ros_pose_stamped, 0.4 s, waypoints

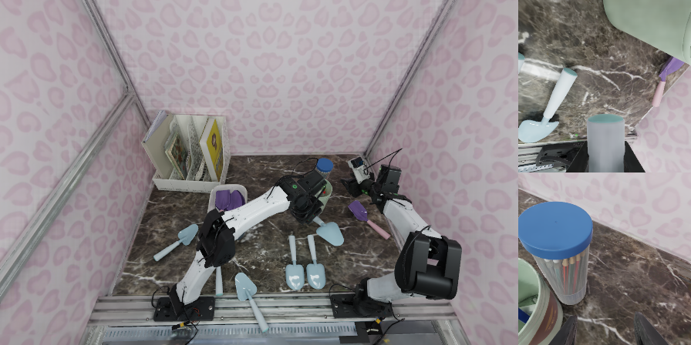R 431 -325 189, 81 31 -50, 43 -89 15, 43. L 263 -156 168, 6 -49 -87, 54 -71 44, 24. Camera -119 60 894, 64 -2 -77, -2 -100 1
right_pose: {position: {x: 0.4306, y: -0.3253, z: 0.1894}, orientation: {x: -0.835, y: -0.231, z: -0.497, w: 0.049}}
right_gripper: {position: 0.0434}
left_pose: {position: {x: 0.2630, y: -0.1562, z: 0.1676}, orientation: {x: 0.925, y: 0.282, z: -0.043, w: 0.252}}
left_gripper: {position: 0.0239}

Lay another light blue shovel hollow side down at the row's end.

right_pose: {position: {x: 0.4098, y: -0.3685, z: 0.1305}, orientation: {x: -0.911, y: -0.249, z: -0.328, w: 0.004}}
right_gripper: {position: 0.0441}
left_pose: {position: {x: 0.2430, y: -0.1969, z: 0.1062}, orientation: {x: 0.957, y: 0.182, z: 0.091, w: 0.206}}
left_gripper: {position: 0.0000}
